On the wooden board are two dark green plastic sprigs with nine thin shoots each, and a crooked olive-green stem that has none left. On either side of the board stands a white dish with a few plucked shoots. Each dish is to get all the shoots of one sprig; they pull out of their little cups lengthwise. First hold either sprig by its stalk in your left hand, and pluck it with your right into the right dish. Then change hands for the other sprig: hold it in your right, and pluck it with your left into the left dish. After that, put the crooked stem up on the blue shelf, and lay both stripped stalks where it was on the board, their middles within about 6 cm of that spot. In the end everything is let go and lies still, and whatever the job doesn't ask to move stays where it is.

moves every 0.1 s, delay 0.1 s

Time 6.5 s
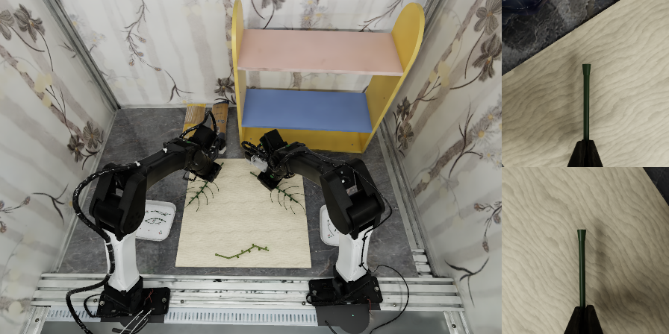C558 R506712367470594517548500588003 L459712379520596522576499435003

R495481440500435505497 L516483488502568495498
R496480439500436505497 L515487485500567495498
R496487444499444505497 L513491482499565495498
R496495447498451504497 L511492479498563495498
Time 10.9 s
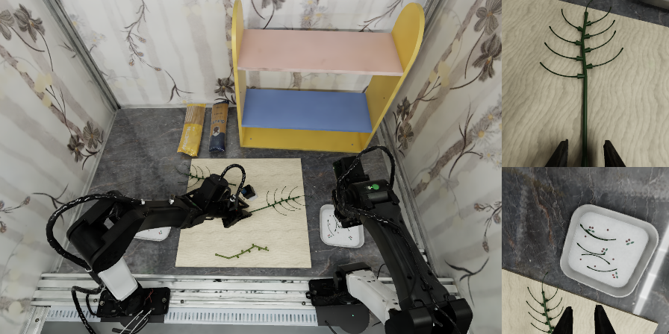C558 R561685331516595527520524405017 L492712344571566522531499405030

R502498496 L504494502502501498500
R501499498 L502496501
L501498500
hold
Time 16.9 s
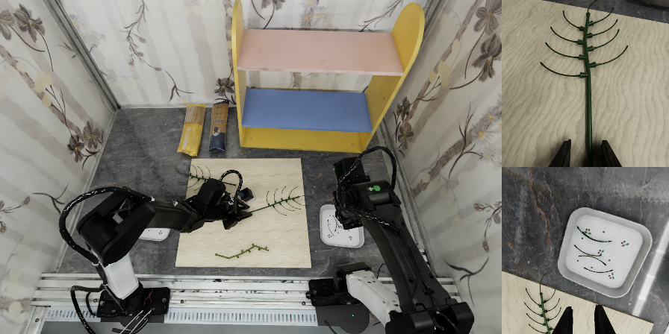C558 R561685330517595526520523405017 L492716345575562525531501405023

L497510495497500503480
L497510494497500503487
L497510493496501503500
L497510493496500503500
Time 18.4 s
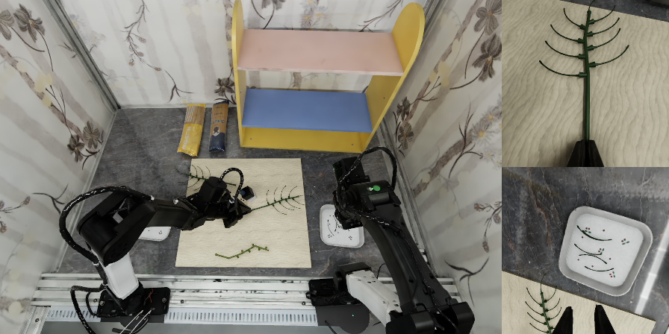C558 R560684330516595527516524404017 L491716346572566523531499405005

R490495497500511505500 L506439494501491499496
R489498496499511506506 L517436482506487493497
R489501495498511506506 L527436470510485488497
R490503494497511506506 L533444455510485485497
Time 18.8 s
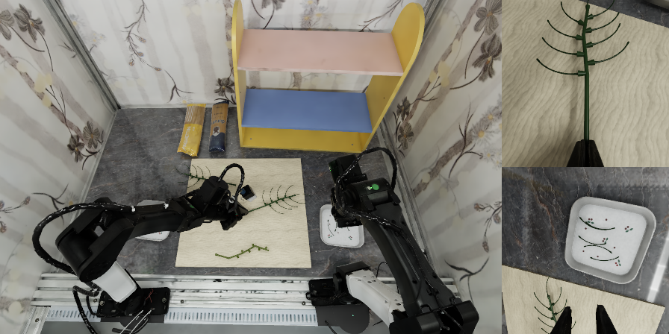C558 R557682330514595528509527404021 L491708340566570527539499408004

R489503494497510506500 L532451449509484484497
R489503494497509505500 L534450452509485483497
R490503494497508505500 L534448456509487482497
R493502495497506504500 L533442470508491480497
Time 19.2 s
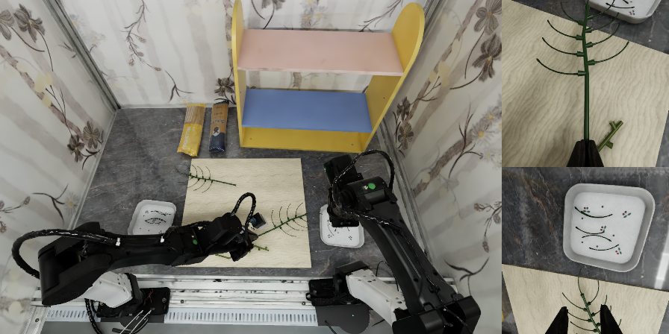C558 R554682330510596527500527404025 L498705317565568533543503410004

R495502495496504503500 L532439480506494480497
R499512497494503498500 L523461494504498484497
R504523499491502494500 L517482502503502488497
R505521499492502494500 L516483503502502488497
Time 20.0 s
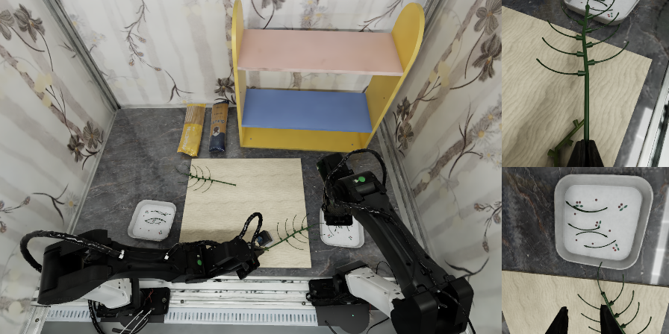C558 R552686330511597521497521402025 L502705308566566536545504411004

R505506495498502497500 L518468502503502487497
R505506495498501497500 L516469502503501488497
R504504496498501498500 L513473502503501490497
R502502498 L511477502502501492497
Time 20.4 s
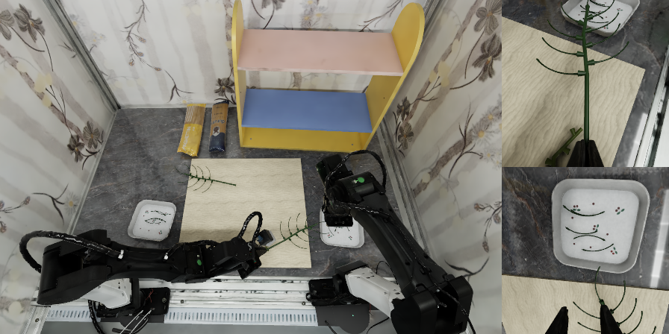C558 R553687330513597520496520402025 L504702308570561536544502410004

L508483502502501494497
L506490501501500497497
L503496501
hold
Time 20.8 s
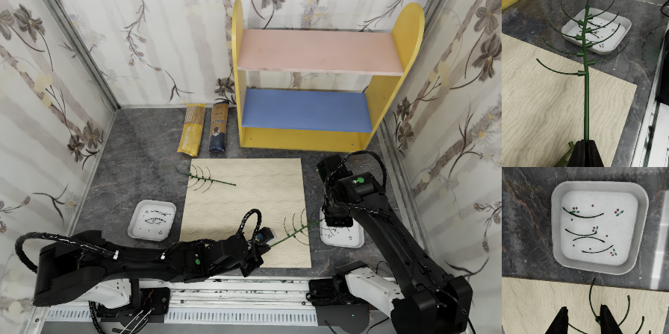C558 R554687330513597520496520402025 L506698309574557536543501410004

hold
L499502500
L499502500
L499502500
hold
L499502501
L499501501
L499501501
hold
L499502500
L498502500
L499502500
L498502500
L499502499
L499502499
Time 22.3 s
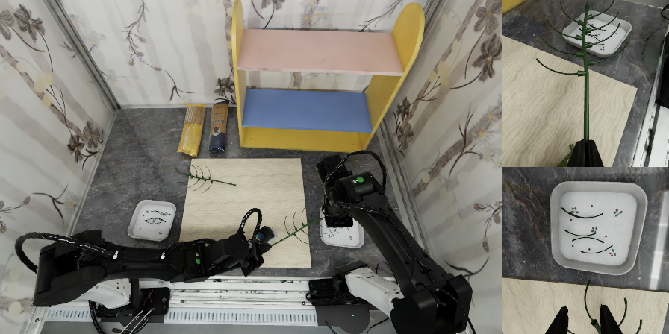C558 R554687330514597519496520402025 L506697309574557537544501410004

hold
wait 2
R500509499494500498500
R500517498488500496500
R501521497485500495500
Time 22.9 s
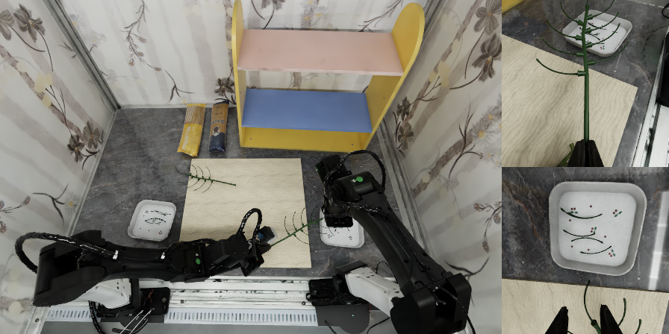C558 R554689329515598514496515401025 L506697309573557537544501410004

R501518496487500495500
R500509496493499497486
R500503497497499498486
R501501498498500499481
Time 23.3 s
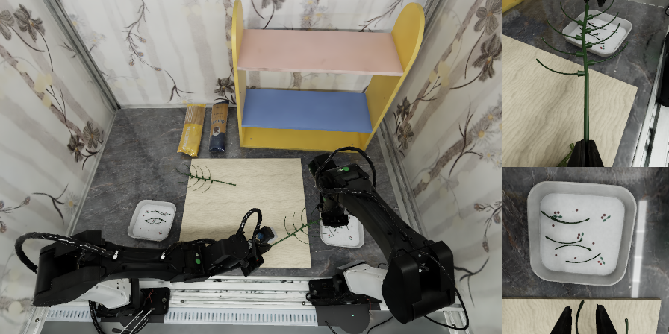C558 R554694329519598503497504400015 L506697309573557537544501410004

R502500500498500499488
R508493506499497499500
R514486513501494500500
R524481517501494500500
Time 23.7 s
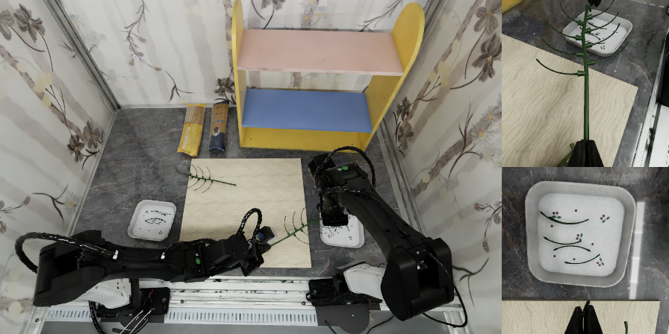C558 R555695330519598502498502400003 L506697309573557537544502410004

R530480518501494499497
R527487518501496499497
R521492519503497499497
R510519518505498500497
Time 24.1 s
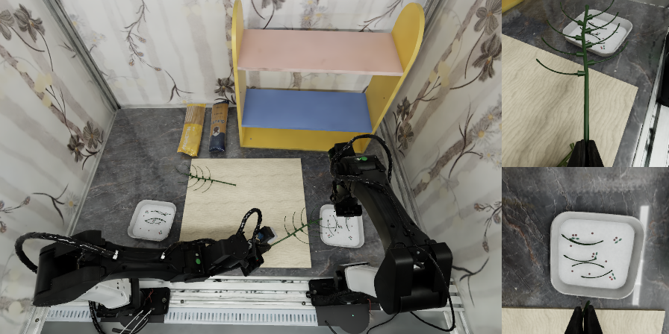C558 R563690334519598503497504400003 L506697309573557537544501410004

R503542519507499500497
R500559513505499500497
R500561511504499500498
R500543511505499500497
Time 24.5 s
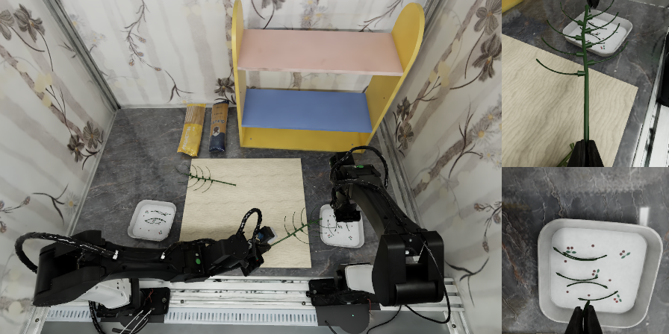C558 R565704334519598501498502400003 L506697309573557537544501410004

R500528509504499500497
R500511505503499500515
R501502499500499500515
R501482495498499500512
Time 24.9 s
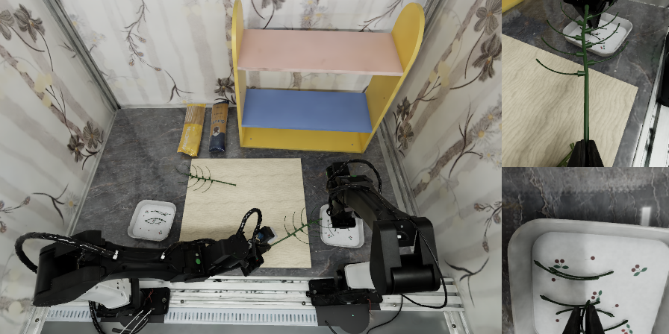C558 R565714334519598501498502400016 L506697309573557537544501410004

R501464491497499500500
R501441490497498500500 L502500500
R501428489498498500500 L503499500500501499497
R497431490500490500500 L521498497501506497497
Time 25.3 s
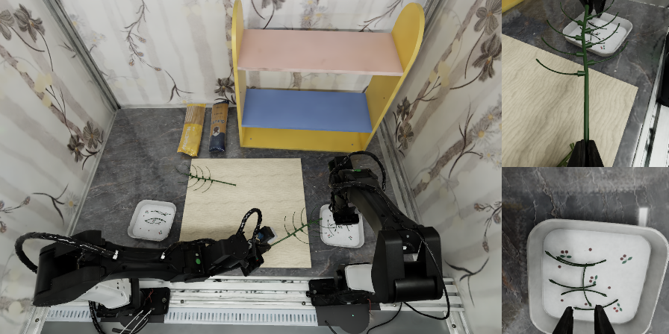C558 R565703334519598502498502400017 L506697309573557537544501410004

R494439492503483499500 L539497494501510496497
R484464495509467499500 L562502494501520498497
R475484500516455499500 L577501496502529499497
R468498498520445499500 L568498499502527499497
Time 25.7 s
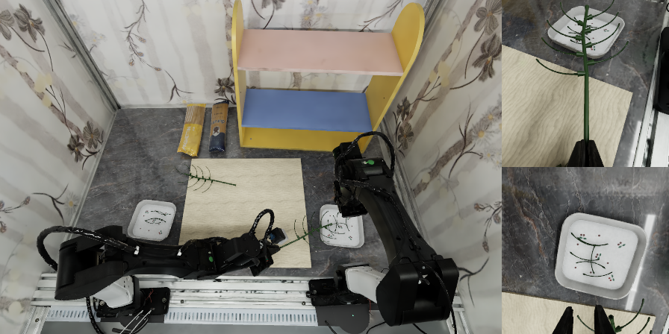C558 R562686334518597513517510402017 L516701308575559529536501407004

R463502498522439500500 L550497502501522501497
R461500499524437501500 L520509499500513502497
R460497498524437500500 L502522497500506502497
R462497496523441500500 L495524496500503503497
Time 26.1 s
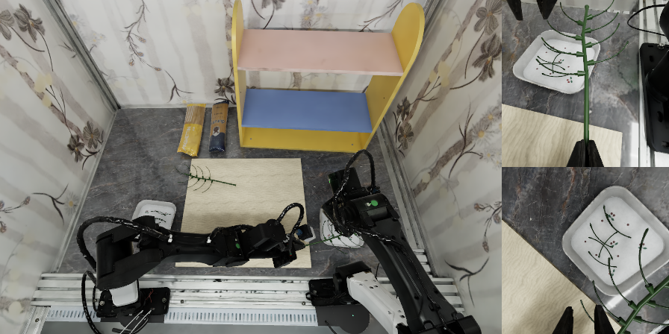C558 R552689327501592540571527435017 L531701310580558517520501402004

R464497495522445500500 L496518497
R473497497517460501500 L502507499
R480496499513472502500 L503502499
R490500506504488500500 L503502499
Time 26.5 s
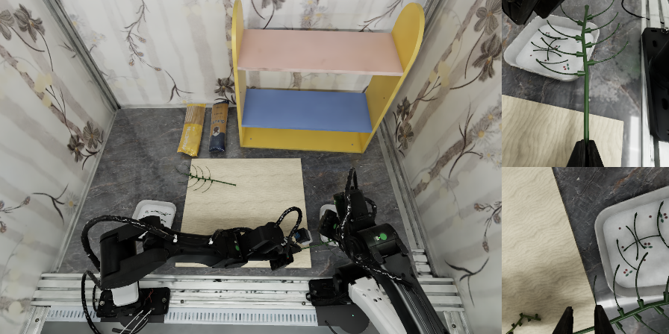C558 R546691322484586548590532471017 L529705309578560516520501402004

R497508510497499497500 L503502499
R498506511497502498500 L502503499
R498501511 L501503499
R496493511506501502500 L501501499
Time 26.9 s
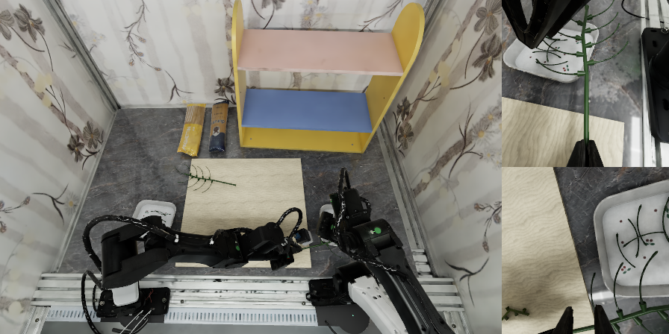C558 R546695322486590540593526473017 L530706309579560516519502402004

R496492511507500503500
R495492510506500503500
R495492510506500503500
R495493508505500503500
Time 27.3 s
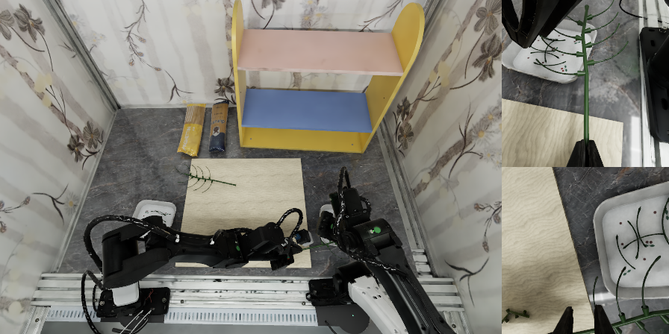C558 R546694322486590542592527473017 L530706309579559515518502402004

R497495506504500502500
R498497504
R498499502
hold
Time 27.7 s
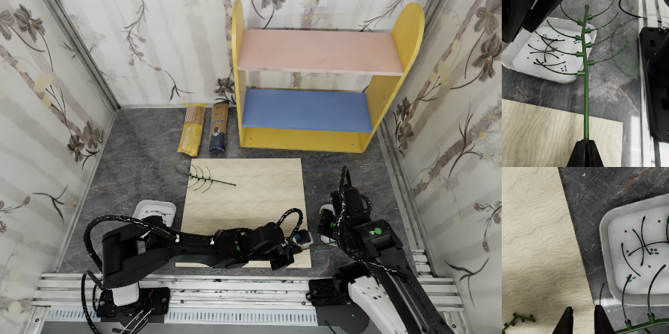C558 R545693325485587546592530474017 L530706309579559515518502402004

hold
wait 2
R501508496494499498500
R502516493489499496500
R502520492485499495500
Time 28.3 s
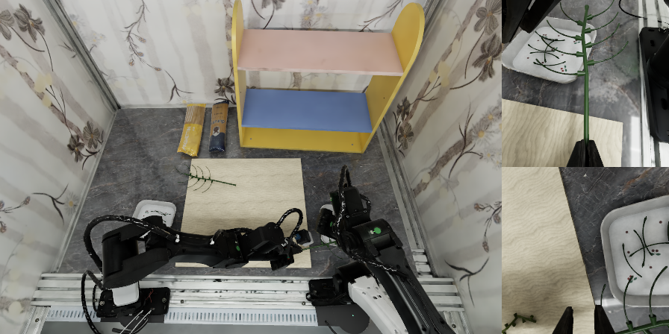C558 R545693325485588545592529474017 L530706309579559515518502402004

R503520491485499495500
R502514493489499496500
R501509497494500498500
R501504497497500499500
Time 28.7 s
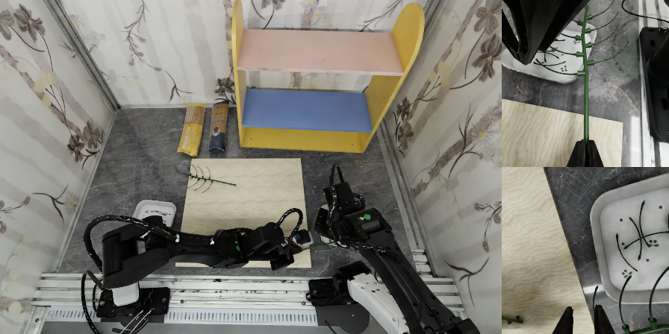C558 R545699324489594532593521470017 L530706309579559515518502402004

R501502498
R501502497
R501502497
R501502497
R501502497
R501502497
R501502497
R501501498
R501501498
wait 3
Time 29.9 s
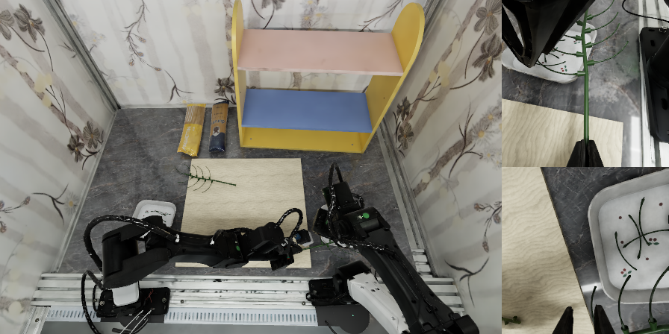C558 R545700323489594531593521470017 L530706309579559515518502402004

hold
hold
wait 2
R501509496493499497500
R503519492486499495500
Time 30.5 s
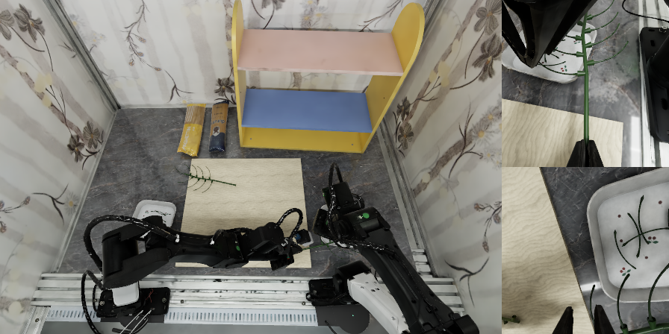C558 R545700323490595530593520470017 L530706309579559515518502402004

R504523489482499494500
R504520488483500494500
R502511492490499496495
R501503496496500498495
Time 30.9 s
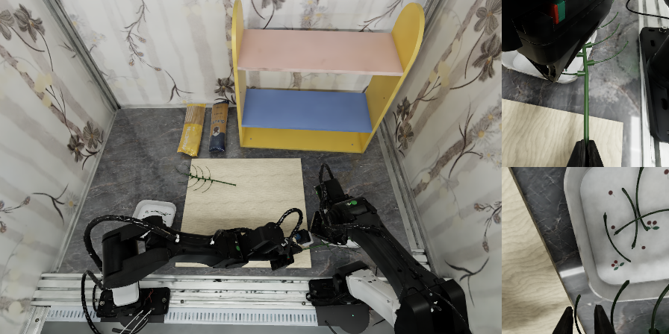C558 R546707320495599512594509468016 L530706309579559515518502402004

R499500499499500499484
R497499500499500500487
R493492523502498501500
R489485546505496503500
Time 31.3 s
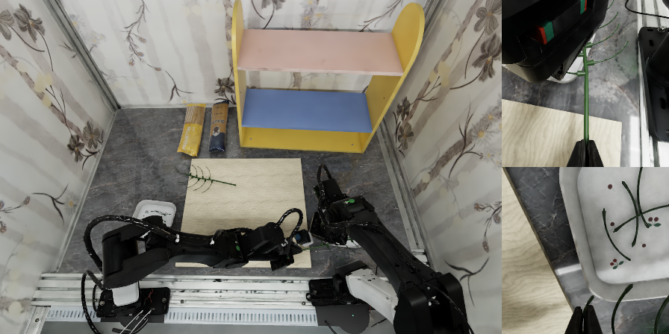C558 R546708319496599510595507468003 L530706309579560515517502402004

R488481571506497504500
R488481589508498505498 L500501497
R493486575507497504498 L500501497
R498491556505496502498 L499501498
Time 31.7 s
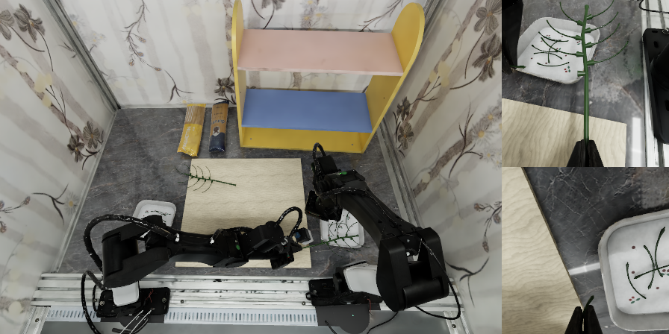C558 R544705338494599510595509469003 L530705310579559516519502402004

R515501514503495501498 L499501498
R532509483502496501498 L499501498
R539515470502497500498 L499501498
R536515473503497500498 L499501498
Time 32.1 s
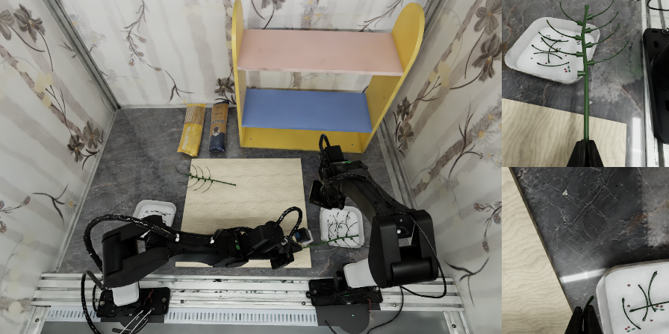C558 R552708340493599510595510469003 L530705310579559516519502402004

R524514487503497500498 L499501498
R517515494503499501498 L499501498
R507509496501499501515 L499501499
R502501496499500501515
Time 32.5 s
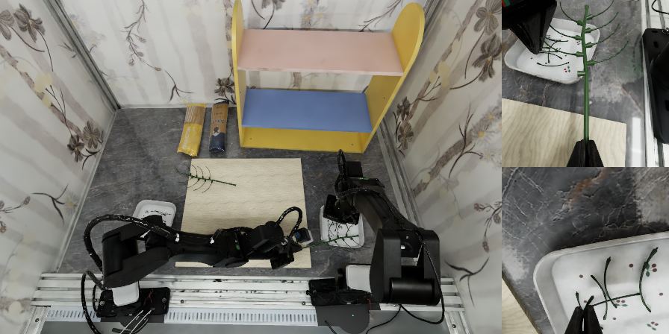C558 R559713335493599510595510469004 L530705310579559516518502402004

R499483495498500500511
R499469492497501500500
R500453489502505497500
R501445486507509493500
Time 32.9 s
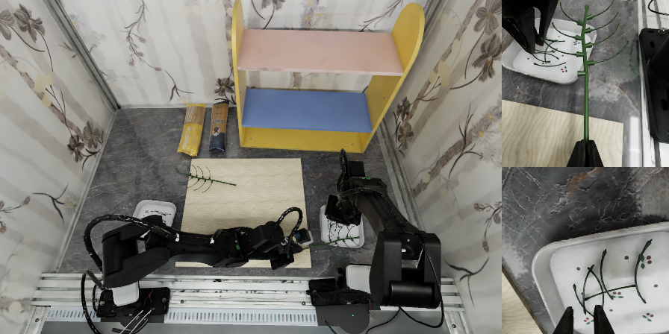C558 R559709334493599510595510469016 L530705309579559515517501402004

R495461472515512491500
R491479463521514491500
R490495463518510493500
R494501470513508495500
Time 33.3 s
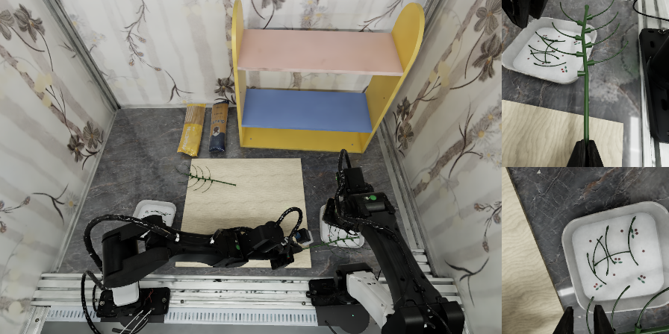C558 R553697324499594533594512469016 L530706309579559515517501402004

R498505492503506496500
R500512504496503496500
R503510509495504496500
R502505508498503497500
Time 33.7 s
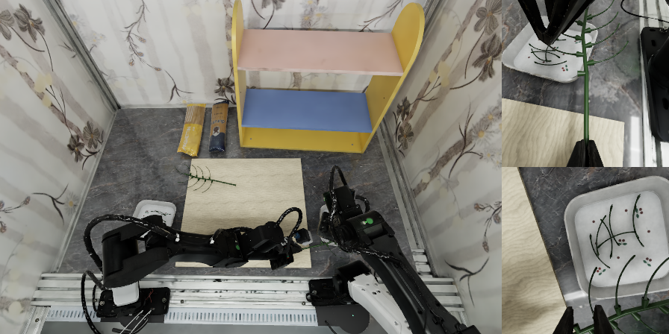C558 R551699321502595532594509468016 L530706310579560515518502402004

R502498507503502499500
R502496507504502500500
R502496506504502499500
R502497506503502499500
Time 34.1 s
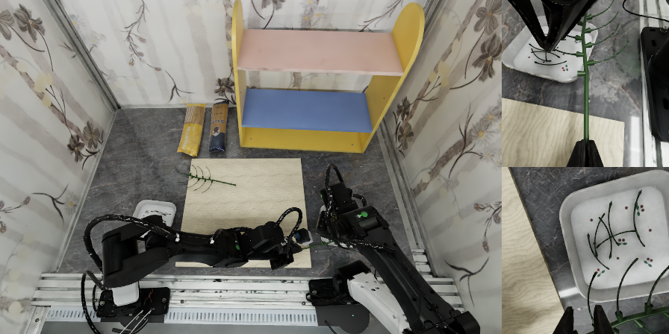C558 R551700322503596529594507468016 L530706310579560515518502402004

R502497505503502499500
R502498504
R501498502
hold
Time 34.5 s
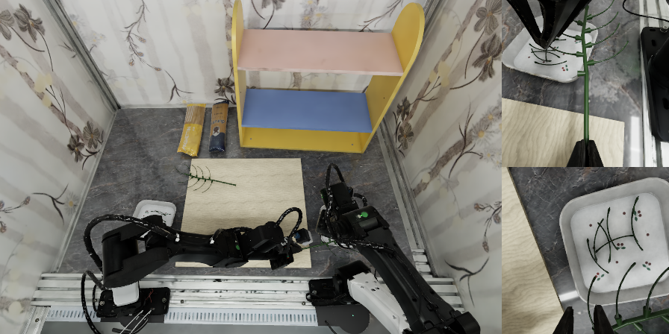C558 R552700323504595532594507467016 L530706310579560515518502402004

hold
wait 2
R501509496493500498500
R503518492486500495500
R504521489483500494500
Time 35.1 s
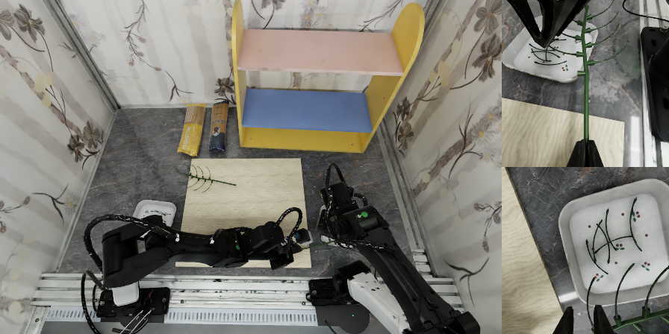C558 R552701323505595530594505466016 L530706310579560515518502402004

R504521487482500494500
R503512490489500497495
R502505493494500498495
R500502495497499499485
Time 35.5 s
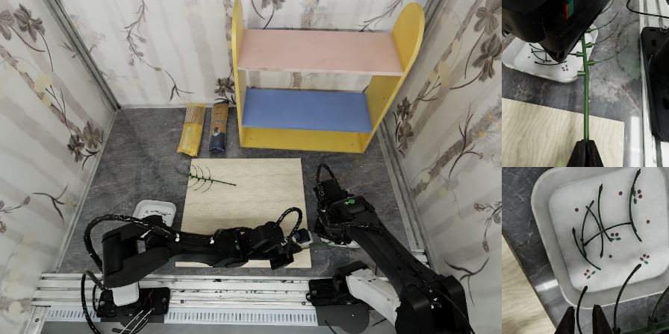C558 R553707321511598514594495466013 L530706310579560515518502402004

R498501496497500499488
R496494518499497501500
R494487541502494503500
R495483566503494504500
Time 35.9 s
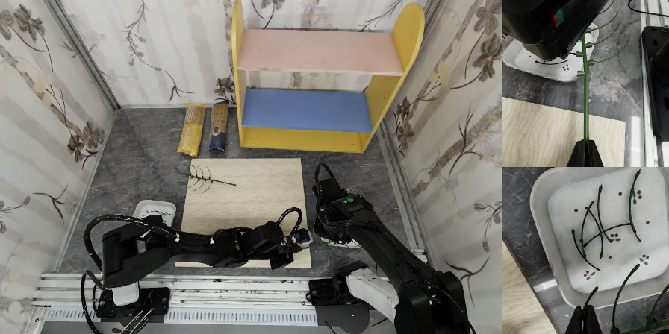C558 R553706322512598513594493466002 L530706310579559516519502402004

R497483582504495505498 L500500498
R499489568503495504498 L501500498
R500494550502495503498 L501500498
R507507508501495503498
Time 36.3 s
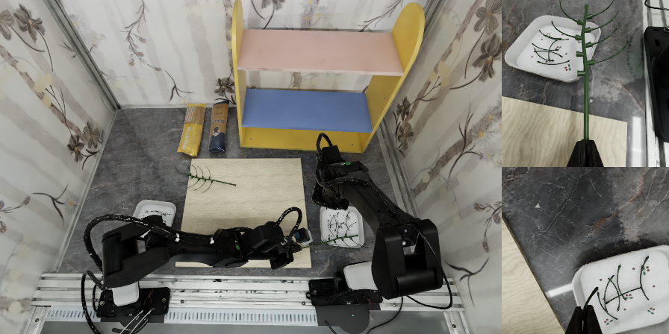C558 R554702347510598517594496466002 L530706310579560516519502402004

R516519476499496502498
R518527465498497502498
R515525468499497502498
R507519484500497502498
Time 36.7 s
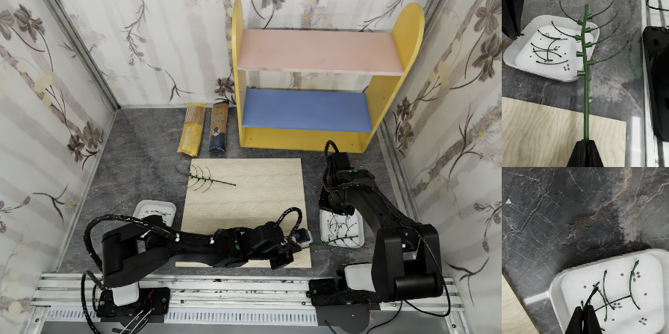C558 R559708340510598515594496466002 L530706310579560516518502402004

R504518489500497502498
R500511490498498502515
R499505489496498502515
R498486488496499502511
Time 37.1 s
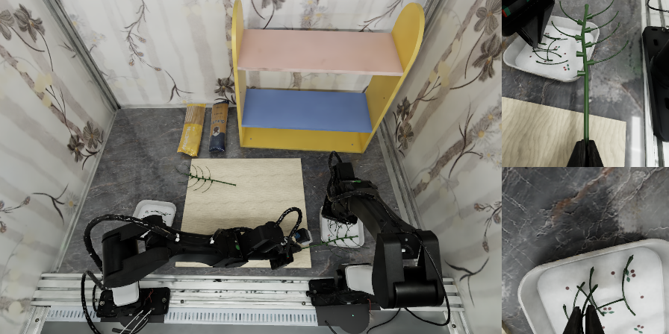C558 R561713337510598515594495466010 L530706310579560516518502402004

R497472485494500503500
R496455484499505504500
R495448481504510505500
R496464467511516505500
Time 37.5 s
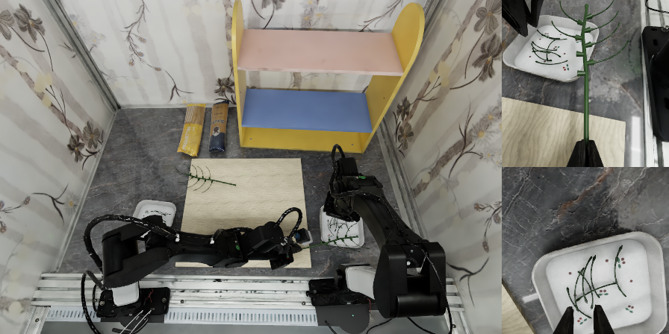C558 R561701336509598519593498463016 L530706310579560516518502402004

R497482457515520505500
R498499458513516504500
R498506465508512503500
R499511485499506501500
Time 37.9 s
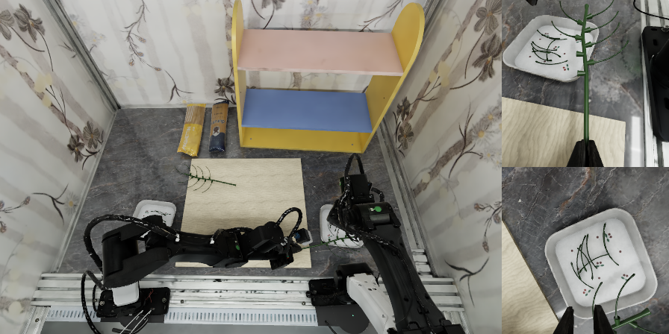C558 R560695327509593536587511452016 L530706310579560516518502402004

R498518499492501499500
R500516502491500498500
R500511502495499499500
R500504500
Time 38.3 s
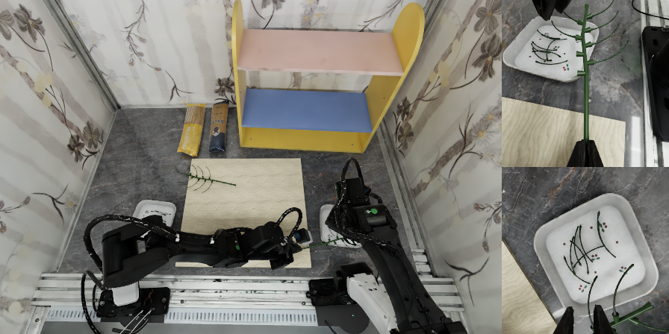C558 R560699325510595530585507448016 L530706310579560516518502402004

R500502499
R499503498
R499504498
R499504498
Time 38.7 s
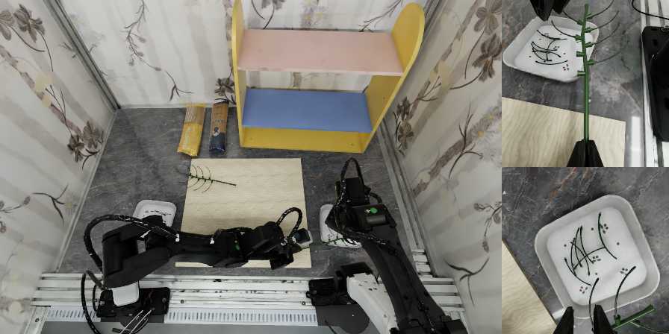C558 R560699325510594531585508448016 L530706310579560516518502402004

R500503498
R500502499
hold
hold
